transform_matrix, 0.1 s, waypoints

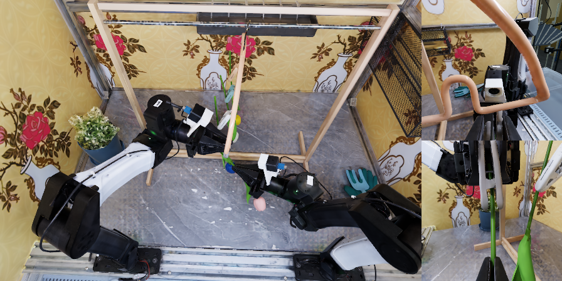R 223 -20 215, 35 92 15, 93 -36 0, 4. L 232 15 321, -31 -95 0, -95 31 -4, 18. Camera -110 37 836, 57 3 -82, 4 -100 -1
right matrix: -0.056 0.935 0.351 0.223 -0.141 -0.356 0.924 -0.020 0.988 0.002 0.152 0.215; gripper: 0.004
left matrix: -0.036 -0.950 -0.309 0.232 0.016 0.309 -0.951 0.015 0.999 -0.039 0.004 0.321; gripper: 0.018

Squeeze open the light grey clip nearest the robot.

right matrix: -0.088 0.936 0.342 0.225 -0.201 -0.353 0.914 -0.014 0.976 0.012 0.219 0.243; gripper: 0.000
left matrix: -0.005 -0.940 -0.340 0.226 0.002 0.340 -0.940 0.014 1.000 -0.005 0.000 0.317; gripper: 0.016
